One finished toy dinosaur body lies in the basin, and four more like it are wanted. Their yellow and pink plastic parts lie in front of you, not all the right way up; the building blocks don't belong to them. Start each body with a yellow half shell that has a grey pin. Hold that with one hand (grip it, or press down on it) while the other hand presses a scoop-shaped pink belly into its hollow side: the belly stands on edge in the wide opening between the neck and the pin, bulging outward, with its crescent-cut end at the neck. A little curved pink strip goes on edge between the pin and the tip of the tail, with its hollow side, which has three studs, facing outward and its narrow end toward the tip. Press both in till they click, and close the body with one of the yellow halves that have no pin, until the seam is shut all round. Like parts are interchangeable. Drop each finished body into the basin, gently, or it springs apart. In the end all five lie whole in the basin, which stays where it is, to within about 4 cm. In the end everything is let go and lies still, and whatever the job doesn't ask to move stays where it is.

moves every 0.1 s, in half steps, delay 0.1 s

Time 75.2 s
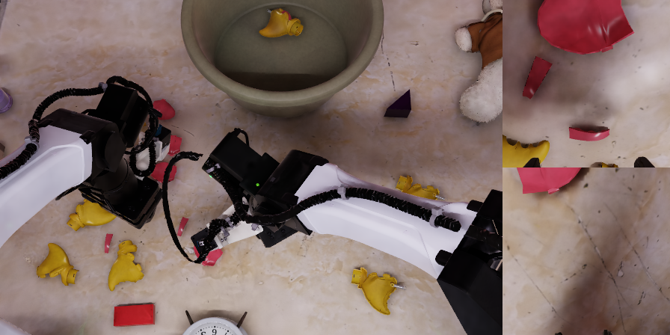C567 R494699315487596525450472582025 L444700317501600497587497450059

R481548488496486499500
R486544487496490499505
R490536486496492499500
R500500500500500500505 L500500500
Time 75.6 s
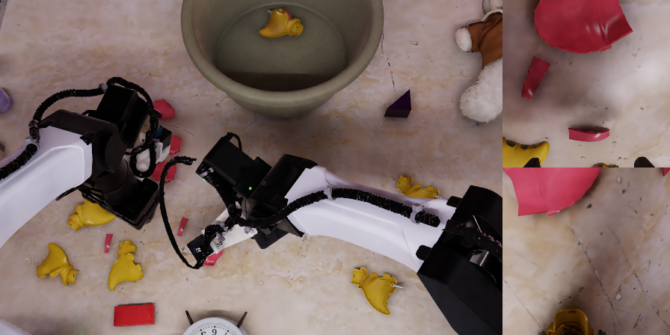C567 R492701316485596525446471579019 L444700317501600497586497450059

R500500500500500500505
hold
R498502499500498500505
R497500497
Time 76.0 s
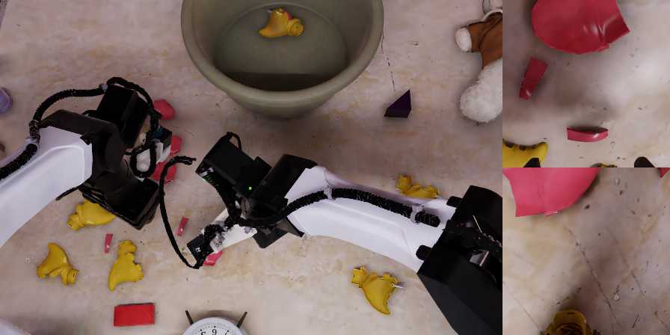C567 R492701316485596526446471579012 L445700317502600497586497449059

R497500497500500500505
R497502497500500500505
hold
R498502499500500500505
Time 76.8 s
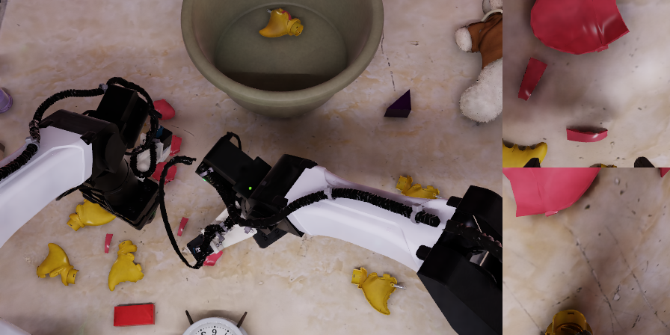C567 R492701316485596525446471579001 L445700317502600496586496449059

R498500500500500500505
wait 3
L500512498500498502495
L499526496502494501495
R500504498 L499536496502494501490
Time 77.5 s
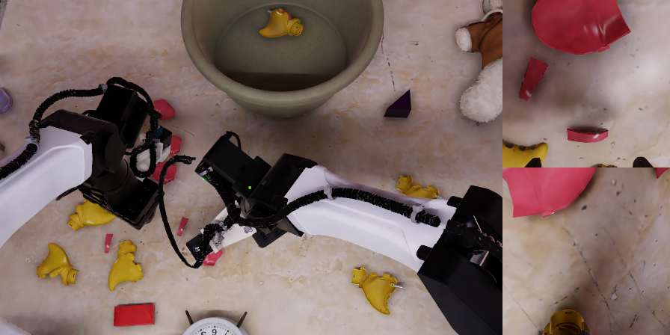C567 R492701316485595526446470579000 L444701317502600496586496450056

R501504498 L500538498502496501490
L501532506504496501493
R501504498 L502526510
R501504498 L502520508
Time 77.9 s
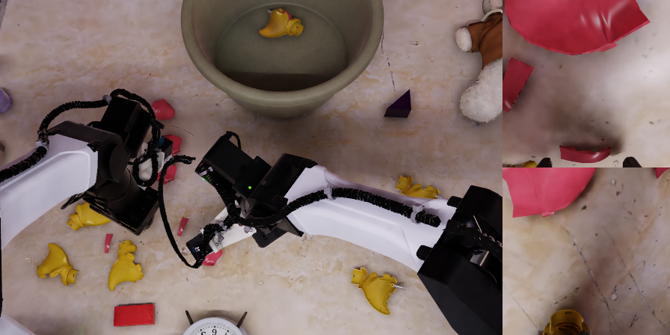C567 R492701316485595526446470579000 L444706316502600495587496450045

L500516508
L500510506
L499506504
L499504502
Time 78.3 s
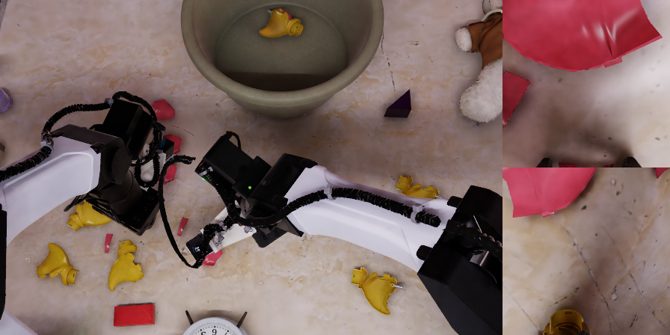C567 R492701316485595526446470579000 L444708316502600496587496451045

R501504498 L499504502
L499504502
L498504500
L500504498
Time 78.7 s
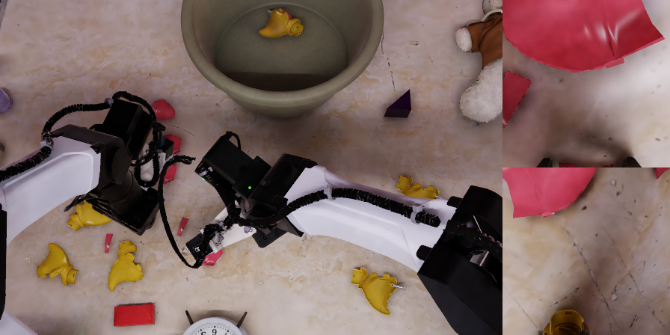C567 R491701316485595526446470579000 L444708316502600496587496451045

L500504498
L500504498
L500504498
L500504498500502502495
L500504498500502502495
L500504498500502500490
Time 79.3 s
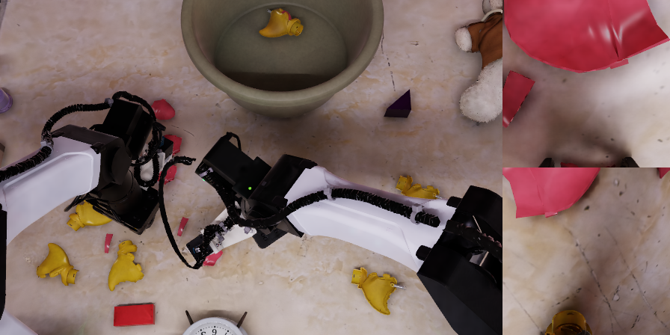C567 R492701316485596526446471579000 L444708316501600497588497452042

L501504496498502500490
L501504496498502500490
L499504496498502500492
L499504496498500500494
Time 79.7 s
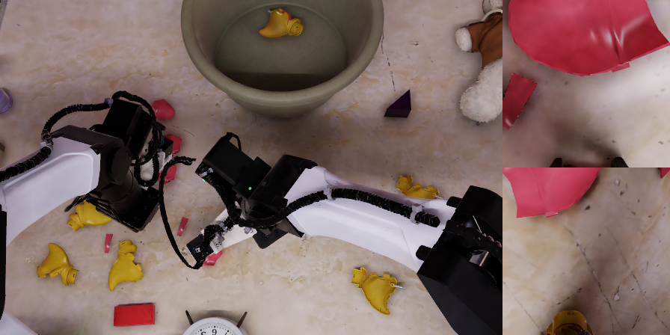C567 R492701316485596525446471579000 L444708317502600498588497452031

L499504496498502500495
L499504496498502500495
L499504496498502500505
L499504494
L499504494
L499504494
L499504494
L499504494
L499504494
L499504494
R500500500500500500530 L501474514510496498500
R500500500500500500530 L504442532521492493500
R509478487491510498518 L481416548548478486500
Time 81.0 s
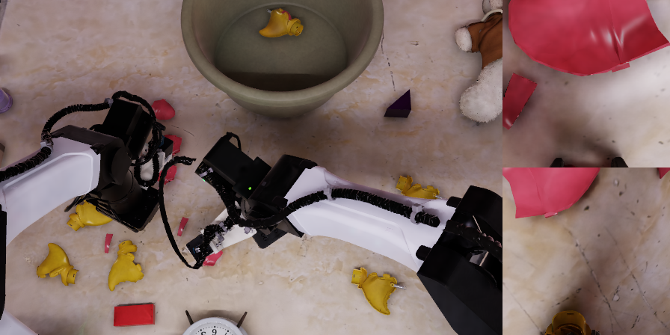C567 R492701316485596526446471579020 L444708317502600499588498452031

R520458474484520494500 L457394560571464478500
R505442464477544498500 L435398560582454475500
R484432461472564503500 L427412562585452477500
R467442451470580505500 L432426567581456479500
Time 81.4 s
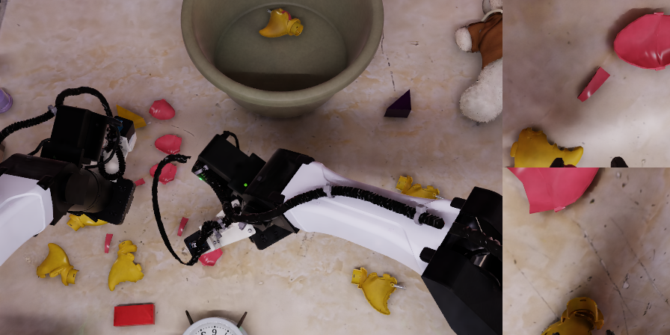C567 R492697314490597521455476586029 L436697322508595530595502469031

R469466442466590502500 L435428568580460484500
R475494432462594497500 L441432562575466485500
R478502429461598493500 L445438553569468489500
R466504438468598496500 L457450542555476490500
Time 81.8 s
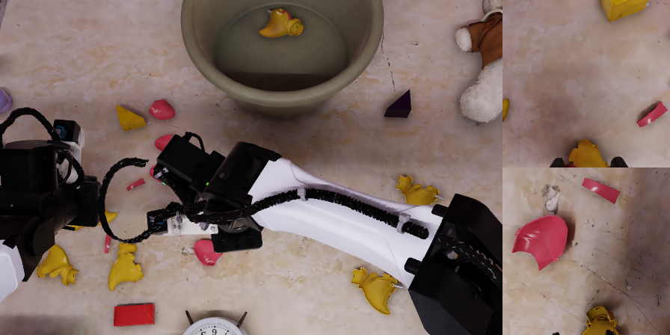C567 R484692308493599513494486599029 L425694325504581559600501491031

R455504445472596497500 L466458535544482493500
R459522453478584495500 L480458534532490496500
R468540456482570494500 L491456531526496498500
R490540469486548493500 L499456529522500499500
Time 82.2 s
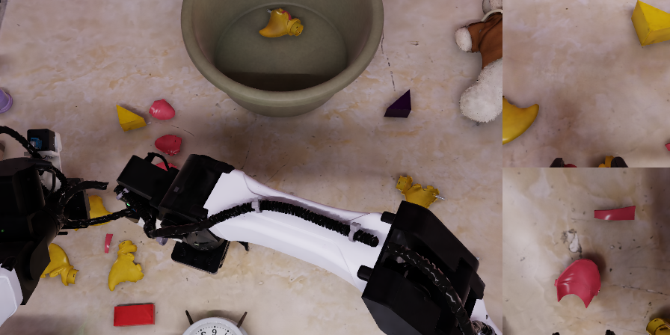C567 R476695301498600504535497594029 L420694327499572569600500502031

R501528481490530494500 L500460523518500499500
R504508493495516497500 L501464518516500498500
R503500497496508499500 L500466516514500499500
R503500497496504499500 L500472515512500499500
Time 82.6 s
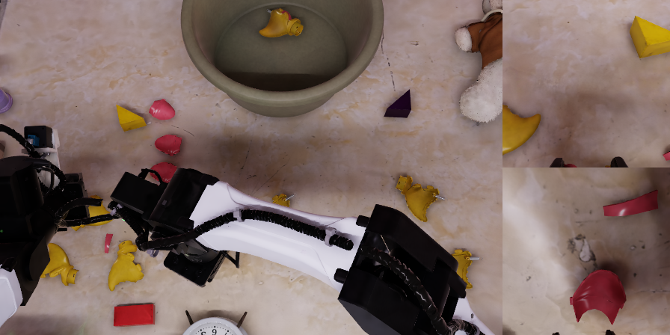C567 R475700298501600501549498587029 L420692328499569572600499502031

R503500497 L499480513508500500500
R503500497 L500488508
R503500497 L500490506
R503500497 L499492504
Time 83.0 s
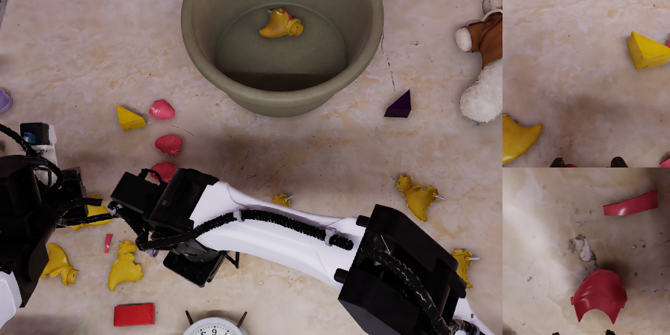C567 R475700298501600500550499587029 L420690329499567575600499502031

R504500499 L501494504
L499494504
L499494504
L501494504
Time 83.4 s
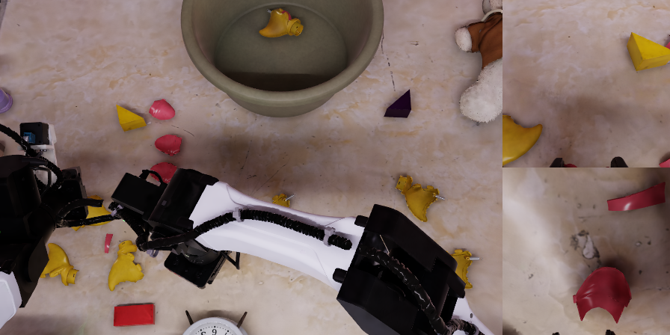C567 R476701297502600499550500587029 L420689329499566575600499502031

R499496502 L500496502
R499496502
R497496503
R496496501
hold
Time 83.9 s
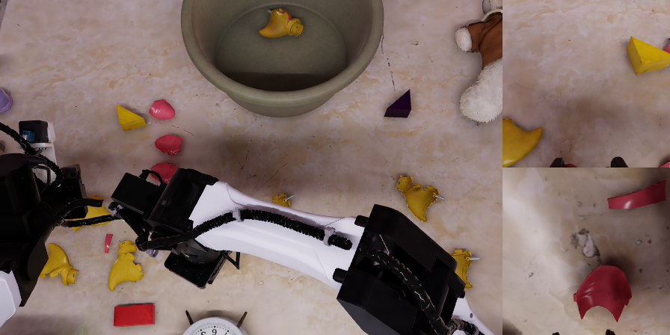C567 R476700297502600499550500587029 L420689330499566575600499502031

hold
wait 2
R494500508500512500500
R485500516502524500500
R485514514502522500500
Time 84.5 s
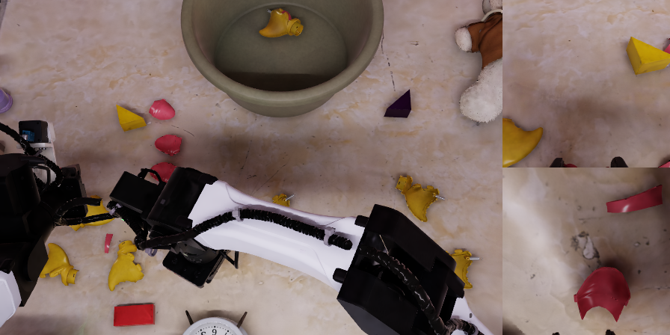C567 R475700297502600499551500586029 L420689330499566575600499502031

R494530508500516498500
R505538503500508498500
R503540503
R503540503
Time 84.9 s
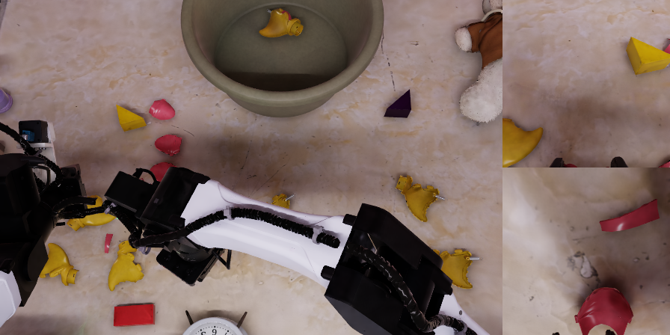C567 R473703298502600499557500582029 L420689330499566575600499502031

R500536506
R500530506
R499524504
R501518504
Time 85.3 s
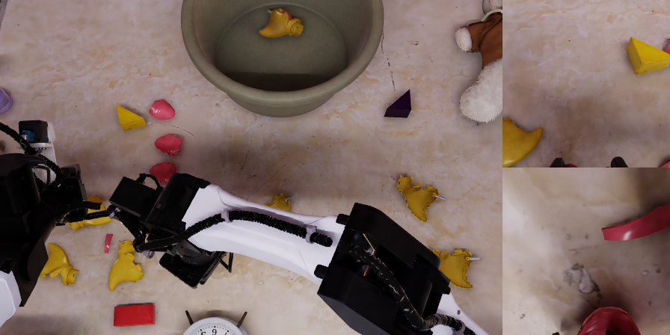C567 R473707298502600499557500582029 L420689330499566575600499502031

R503516503
R505514503
R505514503
R505512503
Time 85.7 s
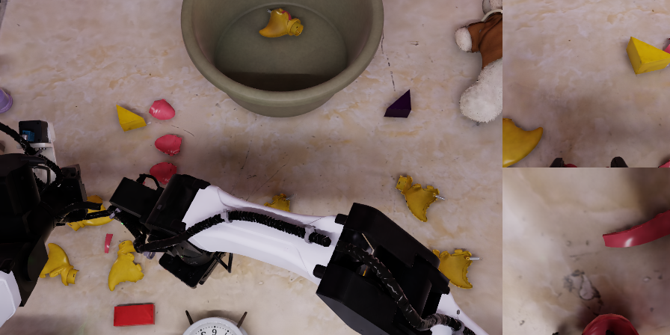C567 R473707298501600499557500582029 L420689330499566575600499502031

R505512503
R505510503
R505508503
R504506501
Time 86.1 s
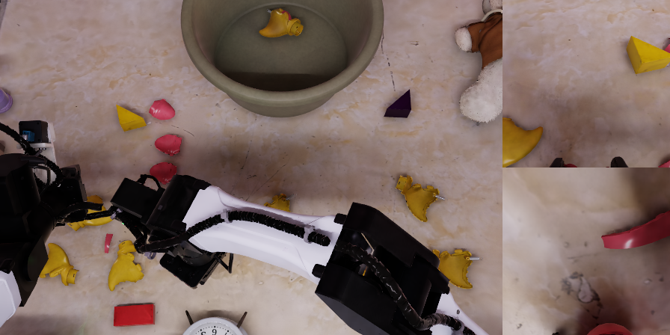C567 R473708298501600499558500582029 L420689330499566575600499502031

R502504500500500500495
R501502498500500500495
R501500498500500500494
R501498496498498500494
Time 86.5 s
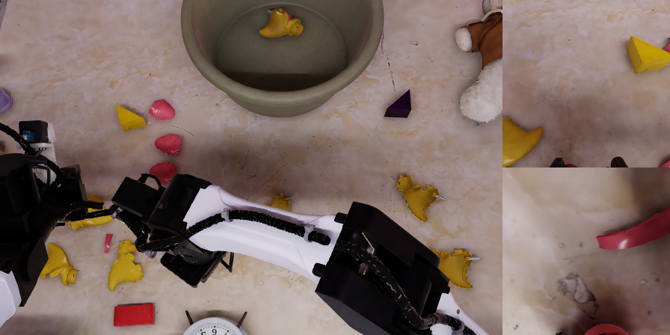C567 R473708299502600500558499581024 L420689330499566575600499502031

R500498494498498500494
R498496492498498500494
R498494490498498500494
R498494492498498500495
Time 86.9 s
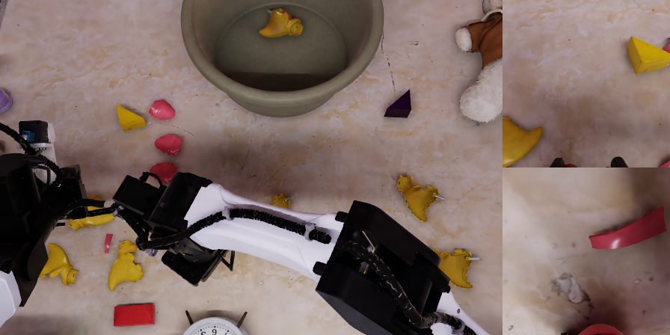C567 R474708299502600499558499581018 L420689330499566575600499502031

R497492495500498500494
R495490495500498502494
R495488495500498502495
R495484497502498501495
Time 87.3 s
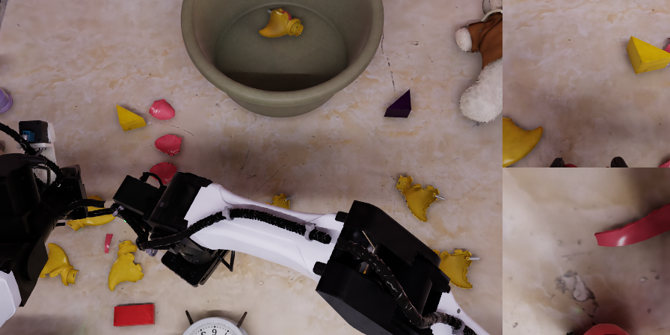C567 R474708299501600498558501581012 L420689330499566575600499502031

R495478497502498501495
R495470497502498501495
R498470499502498501507
R498472499
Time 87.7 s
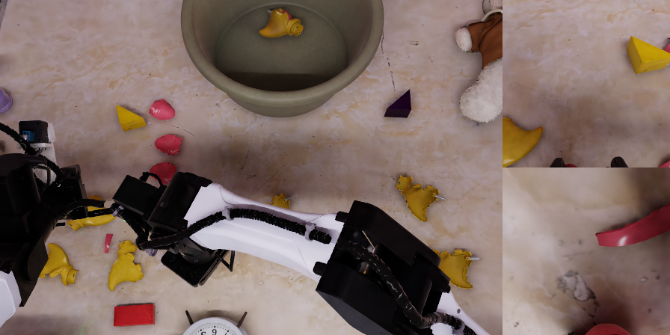C567 R474708299501600498558501581010 L420689330499566575600499502031

R498474499
R498474499
R497474497
R497474497
R498474499
R495476503
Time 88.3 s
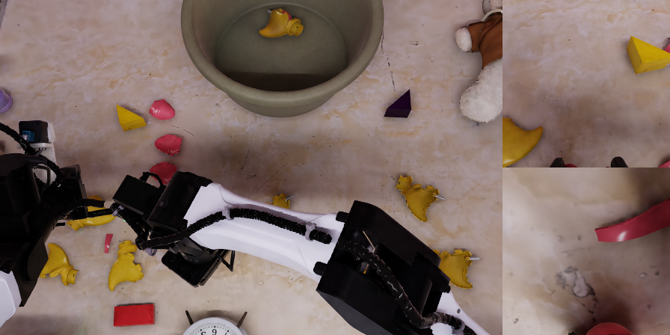C567 R474707298502600497558501581010 L420689330499566575600499502031

R493478504
R493482504
R495484503
R496488501
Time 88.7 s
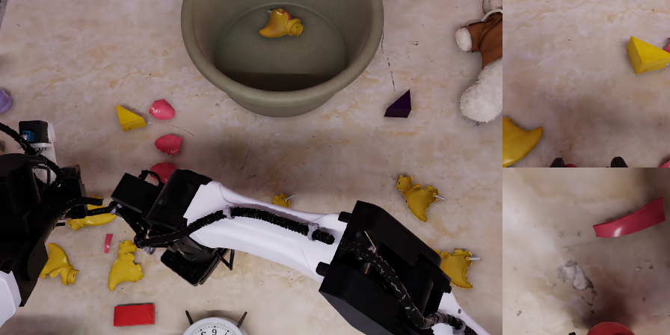C567 R474706299502600498558500581010 L420689330499566575600499502031

R496494501
hold
hold
hold
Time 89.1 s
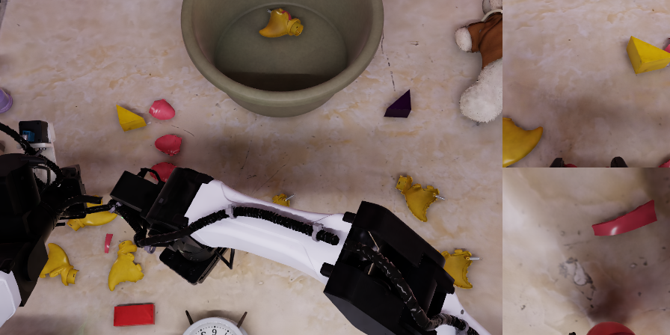C567 R474704299501600499558500581009 L420689330499566575600499502031

R491480498502504508505
R484456496502508516500
R504450493502522526500
R526454489500534533500
R550470494497546536500
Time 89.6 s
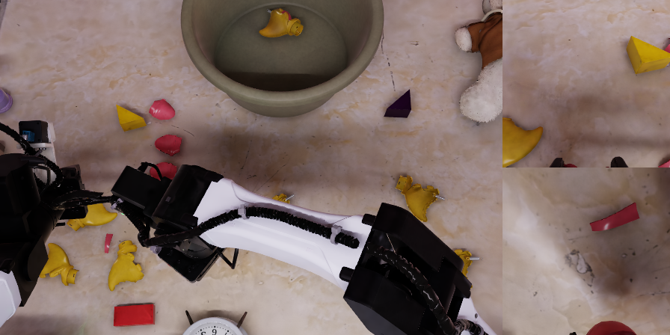C567 R475698298494600502562502578009 L420689330499566575600499502031

R547478507496554542500
R550482529496564550500 L512470505506506499500
R551480539495568555500 L524440513510512498500
R555476548495570561500 L570434515520532497500
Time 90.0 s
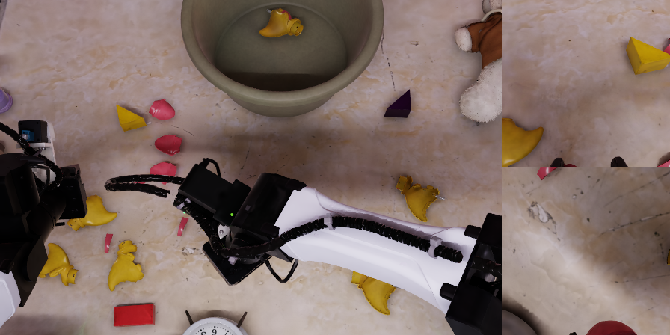C567 R489693297479598505579514560009 L420687330500565576600499502031

R555470554496570565500 L614450512524550498500
R563470562499568568500 L649488502520562499500
R567468568500566572500 L656504498520562499500
R571468577502564574500 L656516496520558497500
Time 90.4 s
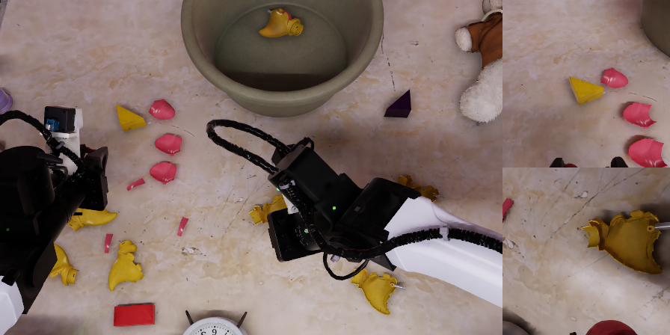C567 R505689305457589516589538527008 L437677333520555581597498478031

R572464583506560575500 L652516499519556495500
R569462586510554574500 L646514500521552493500
R569460586514548571500 L645510501522548490500
R565462585517542566500 L646512496520546489500
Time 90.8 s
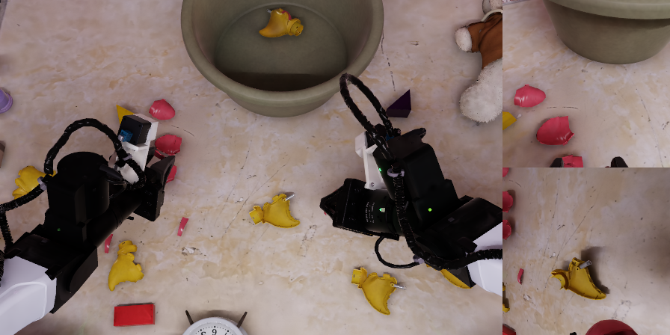C567 R523686316442572538577564496008 L462682332544551574587498450031

R562460583520536561500 L647512496520546489500
R554460577522530556500 L648508500519544487500
R552464574523526552500 L652502505521544486500
R546472569522522546500 L650506508519538487500
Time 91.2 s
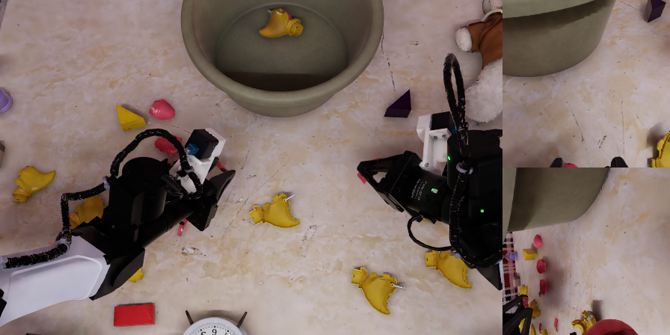C567 R537683329438553557554582483008 L485689330562548562572497431031

R543474565523520544500 L645516509516532490500
R539470564525518541500 L646526507511522493500
R538470563526516539500 L645534503509516496500
R533488558517516535500 L642536499507510494500
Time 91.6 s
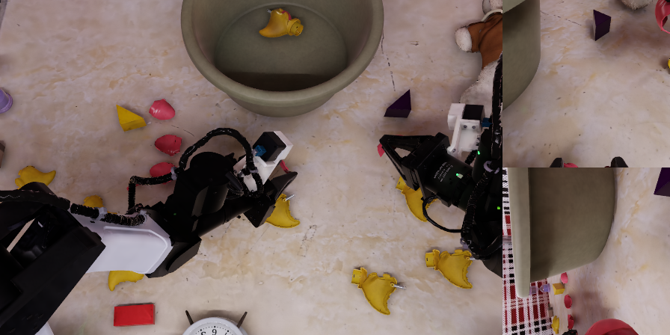C567 R545683339439538570535592481008 L510694331573543552559498419031

R530506554508516531500 L634542499505504495500
R509500562508508523500 L606544502503500495500
R494484574513502517500 L583546502503498495500
R489472556515500511500 L540552502
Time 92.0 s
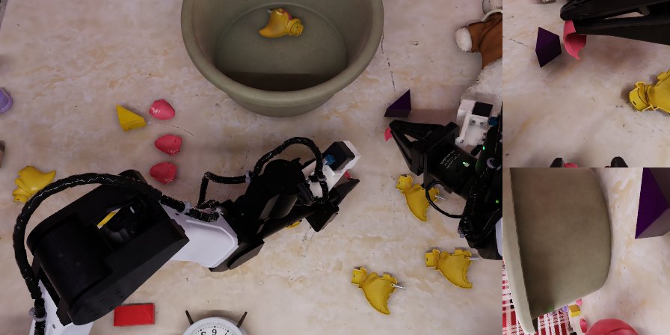C567 R550687348441531575521595477008 L533699330578540548553499415031

R495480530512498507500 L513558503500496500500
R497496505507498504500 L496552501
R496502501505498503505 L494540501
R496504501 L496524501
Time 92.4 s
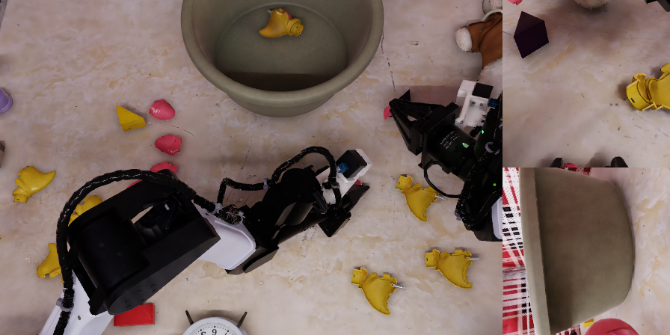C567 R549684354441526577518596481008 L536706330577541548554499416031

R496504499 L499516502
R496504499 L496514501
L496516501
R497500497 L496518501
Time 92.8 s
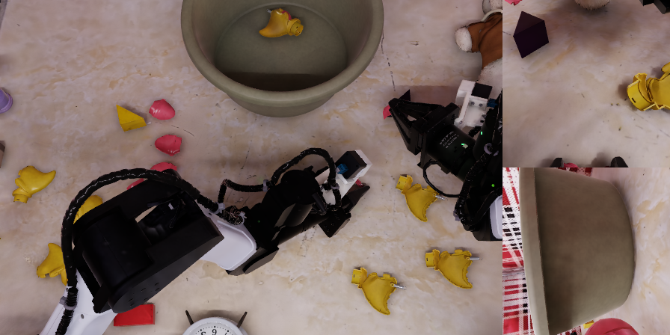C567 R549684354441525577518597482008 L536707330578540549554499416031

R497502497 L496520501
R499504496 L496518499
R499506496 L496510499
R501506496 L496508499
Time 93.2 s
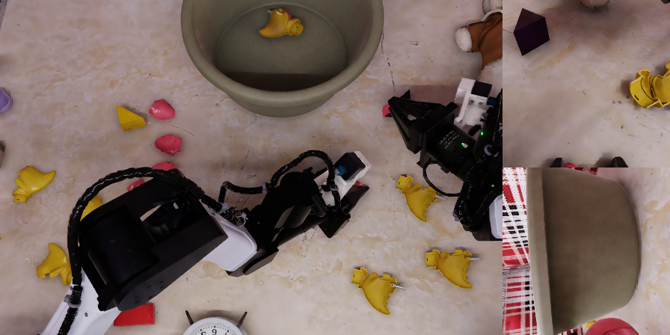C567 R549683354440523577517597484008 L536708330578539550554499416031

R501506496 L496508499
R501504498 L495508497
L495508497
L495508497
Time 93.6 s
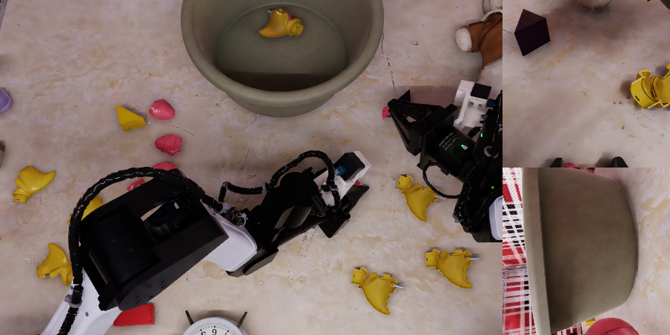C567 R549684354440524577517597484008 L536708331578538550554499416031

L495508497
L495508497
L497508497
L497508497
L498508499
L498508499
L498508499
L497508497
L498506499
L498508499
L498508499
L498506499
L498512499
L498518499
L498518499
